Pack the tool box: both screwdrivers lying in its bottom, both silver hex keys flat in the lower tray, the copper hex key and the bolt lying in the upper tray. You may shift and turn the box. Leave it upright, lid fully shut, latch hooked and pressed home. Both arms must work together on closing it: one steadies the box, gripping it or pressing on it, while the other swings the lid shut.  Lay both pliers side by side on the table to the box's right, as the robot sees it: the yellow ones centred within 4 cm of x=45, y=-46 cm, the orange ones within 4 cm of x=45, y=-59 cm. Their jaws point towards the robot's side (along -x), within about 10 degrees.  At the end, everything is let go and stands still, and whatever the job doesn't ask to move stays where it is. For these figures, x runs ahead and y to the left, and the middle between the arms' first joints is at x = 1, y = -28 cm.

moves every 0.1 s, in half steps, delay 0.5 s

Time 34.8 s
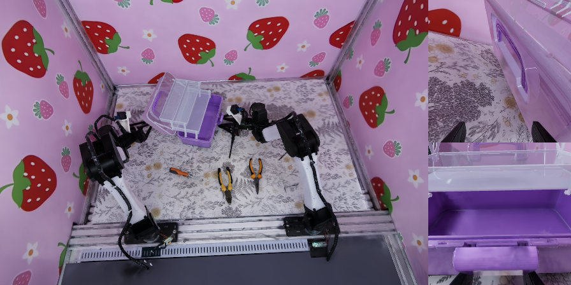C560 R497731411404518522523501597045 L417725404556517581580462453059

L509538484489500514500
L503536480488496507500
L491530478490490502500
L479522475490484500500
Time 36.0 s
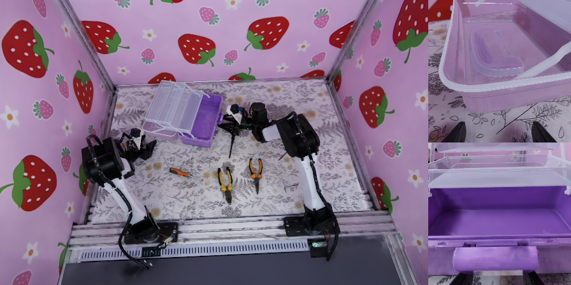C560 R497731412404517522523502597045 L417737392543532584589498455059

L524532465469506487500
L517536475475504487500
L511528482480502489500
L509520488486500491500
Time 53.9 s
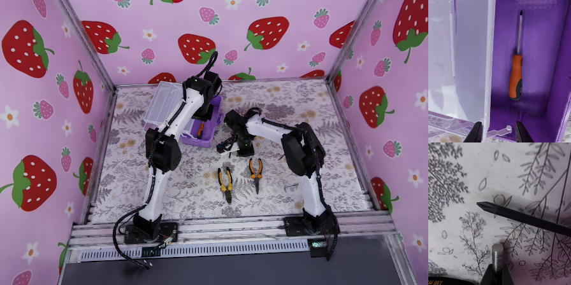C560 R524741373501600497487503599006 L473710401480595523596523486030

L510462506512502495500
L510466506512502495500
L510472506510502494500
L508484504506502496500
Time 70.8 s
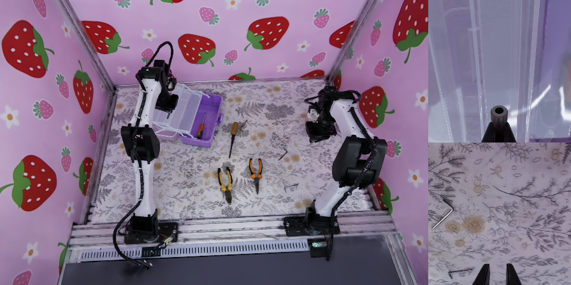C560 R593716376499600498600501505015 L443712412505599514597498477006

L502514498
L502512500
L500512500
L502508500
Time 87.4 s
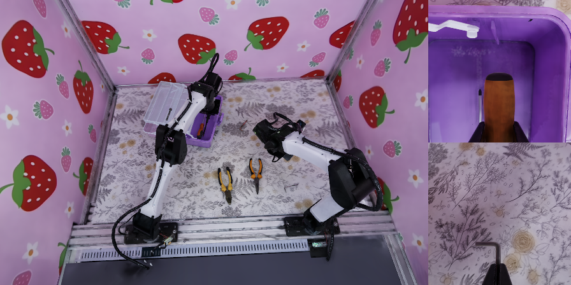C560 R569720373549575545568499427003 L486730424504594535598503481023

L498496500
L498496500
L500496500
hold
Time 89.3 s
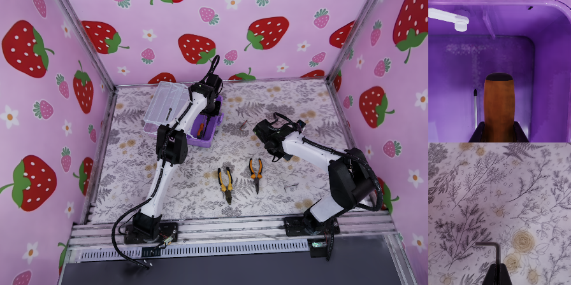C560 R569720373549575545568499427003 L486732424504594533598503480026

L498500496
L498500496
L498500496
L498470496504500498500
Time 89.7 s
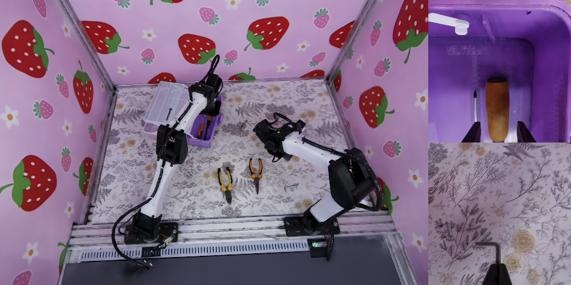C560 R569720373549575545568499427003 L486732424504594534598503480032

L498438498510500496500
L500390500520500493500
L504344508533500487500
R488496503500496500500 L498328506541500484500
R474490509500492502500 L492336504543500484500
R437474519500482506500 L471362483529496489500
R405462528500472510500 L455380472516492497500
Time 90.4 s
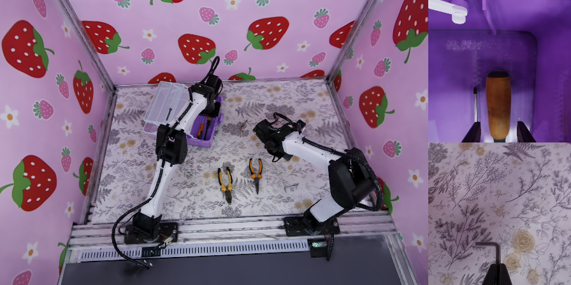C560 R569720373549575545568499427003 L485731423504594533598503480032

R374450534499464512500 L421410442498488504500
R362448536497460512500 L390436409484484509500
R354452537497454512500 L371456382473482511500
R354456537498452510500 L366466372469482511500
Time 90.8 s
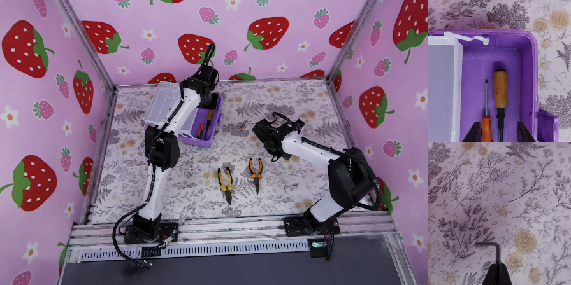C560 R566719375547575546570499429003 L484707420509588547598500481032

R352462537500450510500 L370476372470482509500
R346462539502448510500 L374488370468484507500
R342468541504446510500 L378504368466486502500
R334468545507444512500 L382512369464488498500
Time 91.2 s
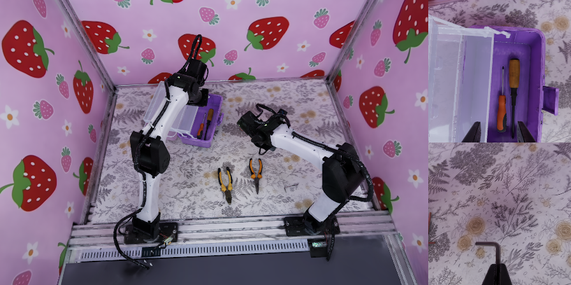C560 R547711381533577555581506442003 L473697412505589545599501486032

R330472546511442515500 L386522369464488494500
R328474548515440515500 L390528371464490492500
R322478550519438517500 L394536371466490488500
R315478554521438517500 L398540373467492486500
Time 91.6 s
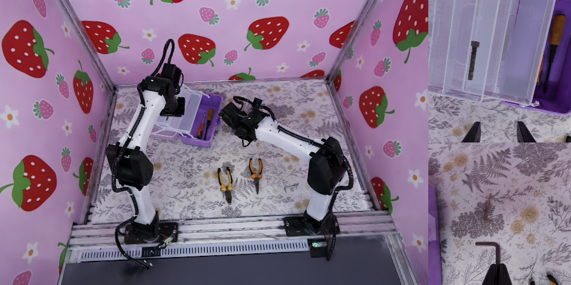C560 R524705388515578560592511463003 L450693392496595531600505498032

R313480554525438519500 L421548396475496487500
R313478552527438519500 L445554421479502487500
R342482541525444517500 L480548457488506489500
R366484532523452517500 L501540488496508492500
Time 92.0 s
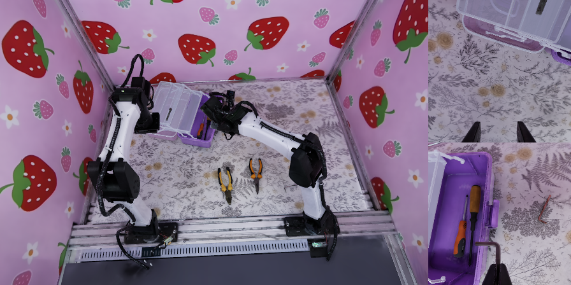C560 R496703395492577563599516493003 L426697370495599511599504511032

R411506518514466509500 L508520504502508494500
R437524511504478502500 L508508506504506494500
R458536506500486500500 L508500504504504496500
R472546501496492498500 L510498500
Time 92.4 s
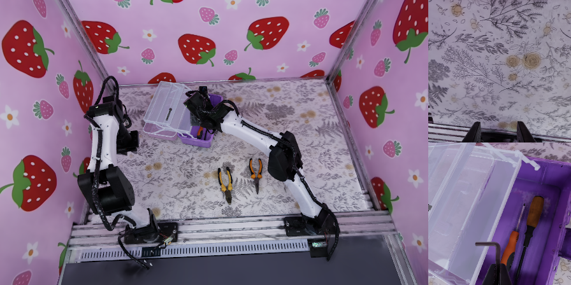C560 R471705403470571564595520522003 L412706354498600497598502517032

R484544495498494498500 L510498498
R484534497500494502500 L510498496
R482514499504494506500 L508500496
R482504499504494508500 L506500496
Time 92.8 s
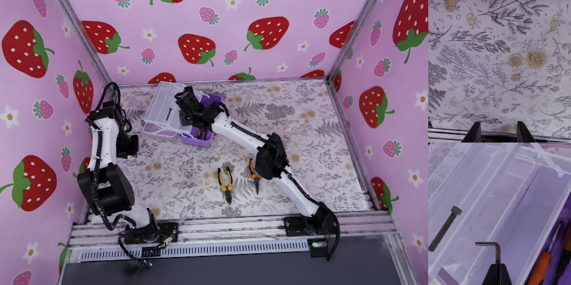C560 R462710406463570561592520533003 L412709355499600498599502515032

R488500497502496504500 L506500496
R494500496 L504500498
R496500496
R496500496
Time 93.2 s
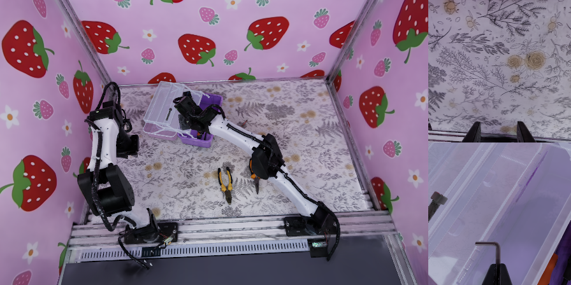C560 R461718406464572559592518534003 L412708355500600499599501514032

R496500496
R496500496
R498498494
R500498494
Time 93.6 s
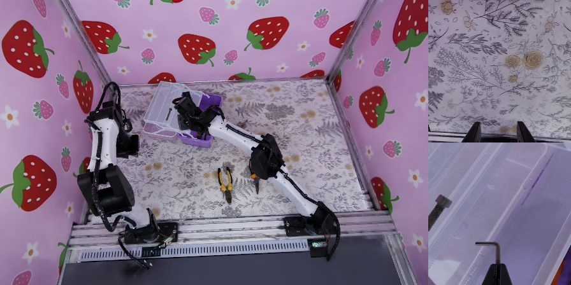C560 R460718406463571559592519535003 L413708355500600499599500514032

R500498496
R500498496
R500500496
R500498496
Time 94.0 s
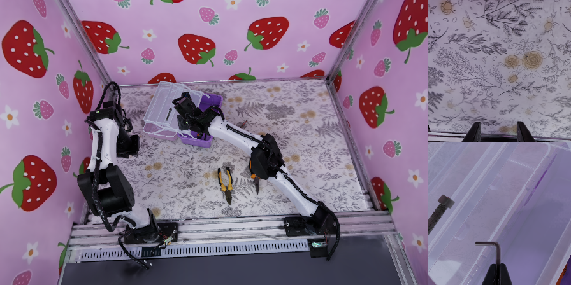C560 R459718406462571559591519536003 L413708355500600499599500514032

R502498496
hold
hold
hold
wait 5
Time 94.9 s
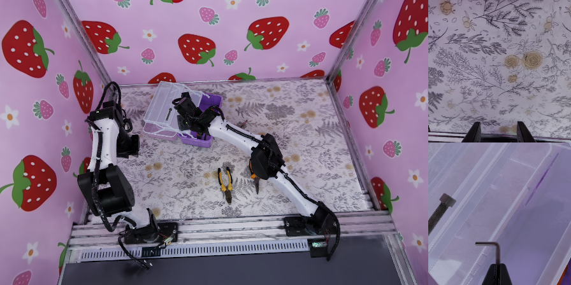C560 R459718406462571559591519536003 L413708355500600499599500514032

R502498502500500502514
R502498502500500502510
R502500504502502500506
R502504506
R500504508
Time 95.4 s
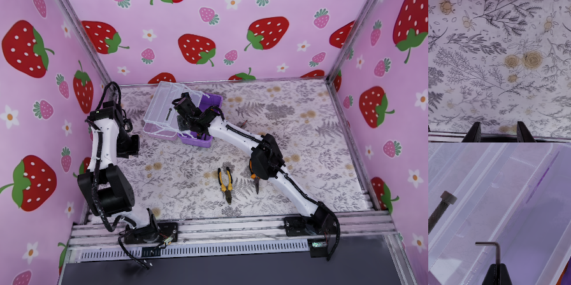C560 R459718406462571559591519536003 L413708355500600499599500514032

R502502508
R500502508
R500502506
R498502506
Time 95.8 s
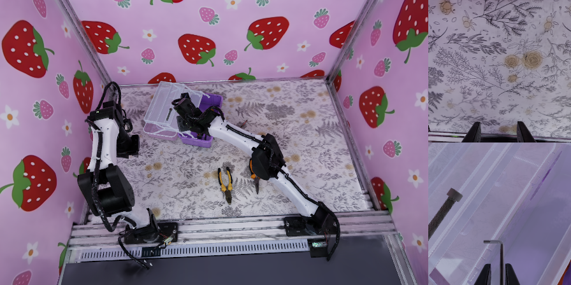C560 R459718404461572558591520537013 L413708355501600499599500514032

R498470506506502504500
R498436506510500510500
R498396504515500519500
R498356504521500527500
R514342491521500529500
R525338483521502531500
R556384456505504520500 L500486500
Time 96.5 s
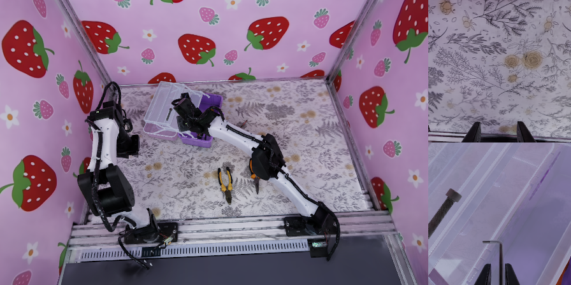C560 R459718405462571558591519537013 L413708355501600499599500514032

R577430441488506509500 L500470500
R600478422474508499500 L533462520506508500500
R614508413464508492500 L568460539512514501500
R626530404458510488500 L612478555516522501500
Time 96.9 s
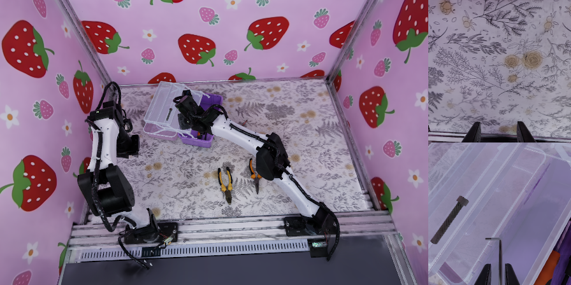C560 R463708402460569560591521537013 L413708355501600499599500514032

R628534404456512488500 L633490568522522501500
R629534402454514488500 L641498578526522501500
R627536398452514488500 L640500590530520499500
R627540396452516488500 L638502602532518497500
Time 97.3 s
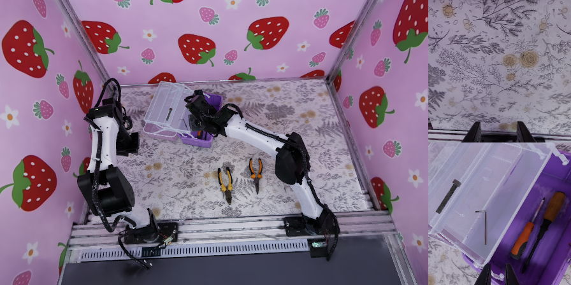C560 R479705390466576555593520531013 L418704357500600502600500508032

R629546392451518486500 L637502606534518498500
R627548392451520486500 L639500608536518496500
R623548391451520486500 L643498609536520494500
R606540405456518488500 L645496611537520490500
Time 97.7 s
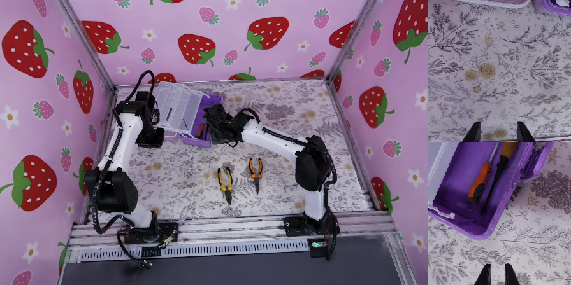C560 R498712377478589540597514521013 L439703364501600508600500490032

R590532416460516490500 L647496611537522488500
R559518437470512495500 L649494611537524486500
R540512452478510499500 L653494609537526486500
R519502469486506501500 L655492609537526484500
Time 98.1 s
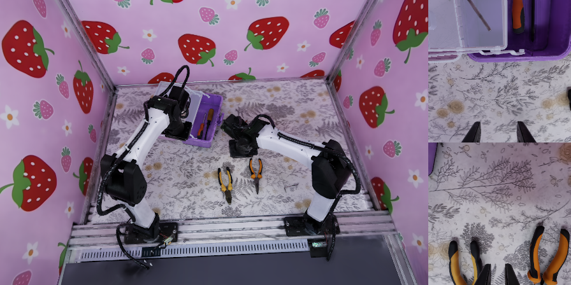C560 R520721362493598520599505509013 L463704375505598520597500474032

R509496478490504504500 L657492607535530482500
R503494486492504506500 L648502599533532479500
R501494486494504506500 L638512592533534477500
R501494488494502506500 L603540569519524485500
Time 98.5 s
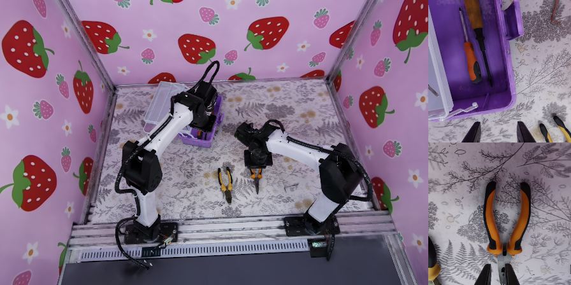C560 R535727350503600503600497501013 L489706390515594532591500458032

R501494486494502506500 L578562556508516492500
R501494488494502504500 L550576538502508498500
R502498492 L531584527500504500500
R502500494 L519564519500504500500
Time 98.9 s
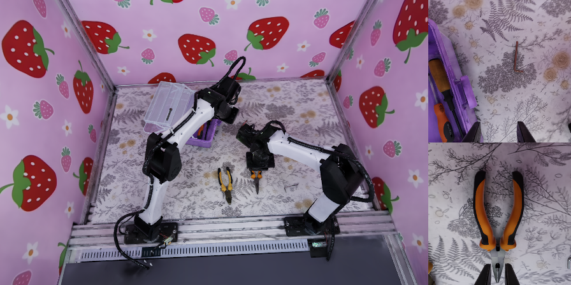C560 R536727349503600501600497500013 L512708403526588540584500445032

L515548519
L515532519504502496500
L513522517506502496500
L513516517506502496500
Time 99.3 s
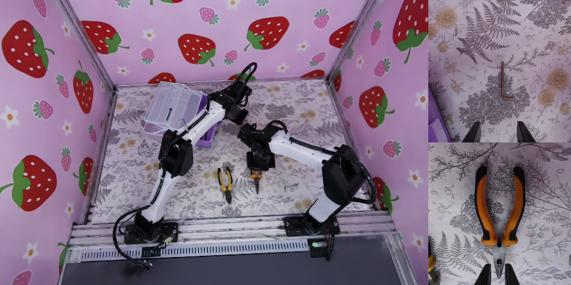C560 R536726348501600499600499499013 L519721407528589537581500441032

L513516517506502496500
L511516515504502496500
L511516515504502496500
L510516510
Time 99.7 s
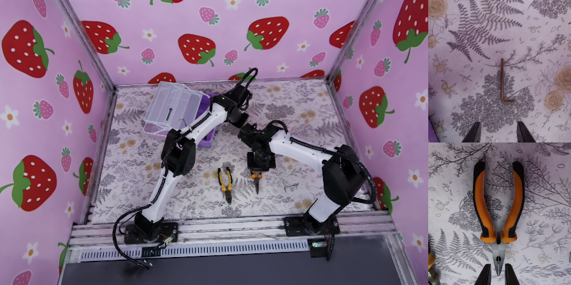C560 R536726347501600498600499499013 L520725408527589536580500440032

L506512506
L504504504
L502498502
L502496502
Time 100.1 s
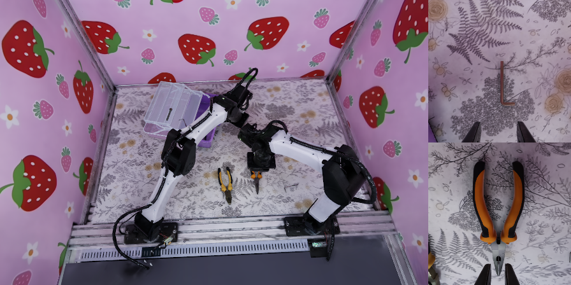C560 R536726347501600498600499499013 L520725409528588537580500440032

hold
hold
hold
R500500502502500500540 L510504510502498498500
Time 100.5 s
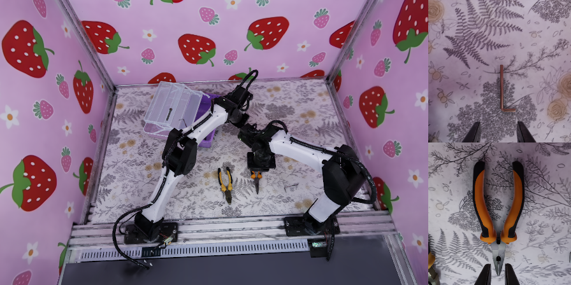C560 R536726347501600498600499499013 L521727409529588538580500440032

R500500502502500500540 L519512521504498496500
R502524508502500500539 L529524531506496496500
R501548514502500500518 L534528536506496496500
R501568516502500500510 L527528527504496498500
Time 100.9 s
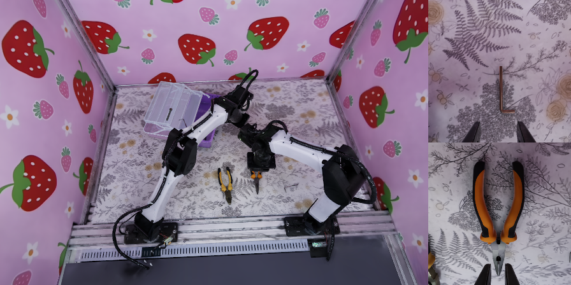C560 R536726347501600498600499499013 L521727410529588538580499440032

R495574520 L517526515500496500500
R491568518 L508520506
R487558517 L504512504
R487538517 L502508502
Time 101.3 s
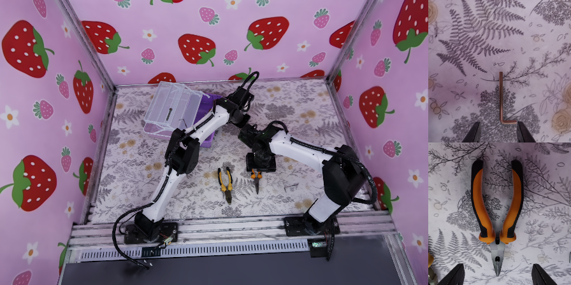C560 R537728347501600498600499498065 L523732412529588538580500440032

R489524516 L502508502
R493516512 L502516502
R496514510 L500518500
R498514506 L502506502
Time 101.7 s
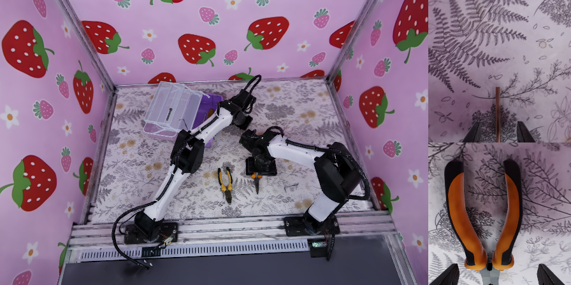C560 R538737347502600497600498497070 L526739414529588537579500439032

R498514506 L502504502
R500512506
R500508504
R500504502
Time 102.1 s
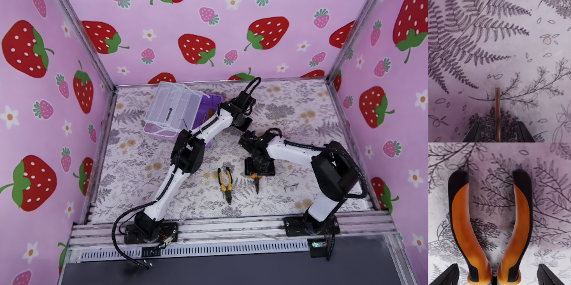C560 R537739348500600499600500497070 L526741414529588537579500439032

hold
hold
hold
hold
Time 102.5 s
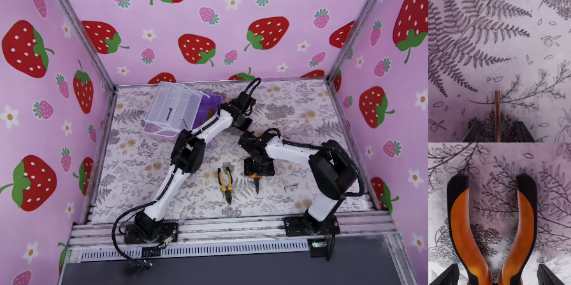C560 R537741349501600499600499498070 L526742415529588538579500439032

hold
hold
hold
R500500500498500500494 L498504498498500502494
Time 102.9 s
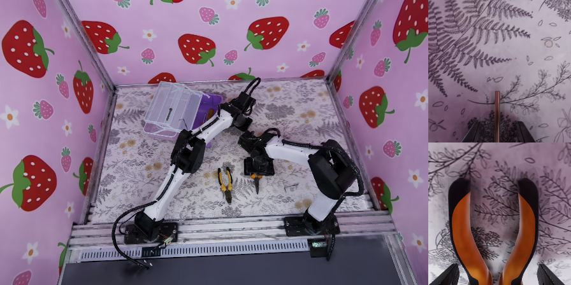C560 R537741349500600499600500498070 L526742415529588538580499440032

R500500500500500500494 L498508498498500502494
R500498500500500500488 L498508498498500500488
R500498500500500500488 L498508498498500500488
R500498500500500500488 L498508498498500500488
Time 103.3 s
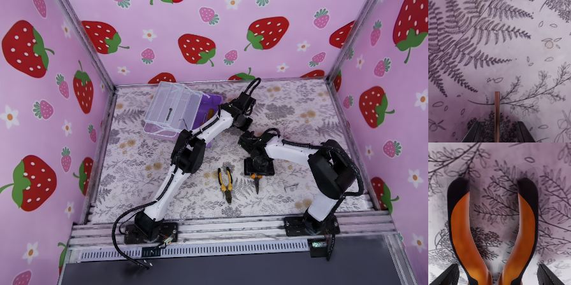C560 R537741349500600499600499498070 L526742415529588539581499441032

R500498500500500500488 L498508496498502502490
R500498500500500500488 L496508494496502502492
R500498500500500500488 L496508494496502502495
R500498500500500500494 L498496494496502502496
